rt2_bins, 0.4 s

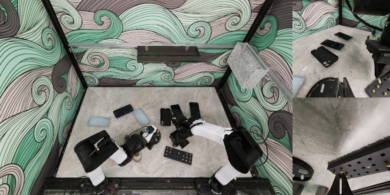R 212 -109 49, -6 23 -97, -80 -59 -8, 4. L 257 2 114, 63 -74 -22, -76 -65 -1, 10. Camera -135 62 908, 64 0 -77, 0 -100 0

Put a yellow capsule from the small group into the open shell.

0 126 130 144 104 96 172 247 128 128 128 128 128 128 237
